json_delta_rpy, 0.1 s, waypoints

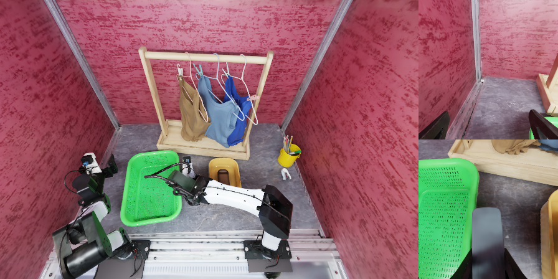R 265 54 155, 69 20 -70, 19 -98 -8, 34. L 332 451 207, 98 21 -2, 21 -98 1, 92. Camera -120 -26 899, 64 -3 -77, 0 -100 3

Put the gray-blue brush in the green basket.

{"right": {"position": {"x": -9.4, "y": 120.0, "z": -10.0}, "rotation": {"roll": -2.0, "pitch": -1.3, "yaw": -5.7}, "grip": 0.19}, "left": {"position": {"x": 0.1, "y": 0.1, "z": -0.7}, "rotation": {"roll": -0.1, "pitch": 0.0, "yaw": -0.1}, "grip": 0.97}}
